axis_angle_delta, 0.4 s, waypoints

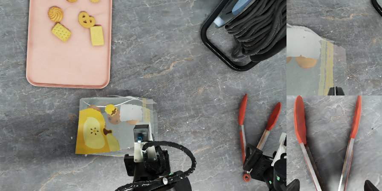R 199 -296 70, 55 -18 -81, -29 -96 1, 81. L 242 32 96, 68 -25 -69, 2 -93 36, 2. Camera 293 209 854, 8 -21 -98, -1 -98 20

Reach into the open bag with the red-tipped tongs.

right position: 0.3 0.0 -3.7; rotation: 0.55 0.56 0.62 1.8; gripper: 8.4
left position: 0.0 0.4 0.6; rotation: -0.98 0.11 -0.18 3.0; gripper: 0.0
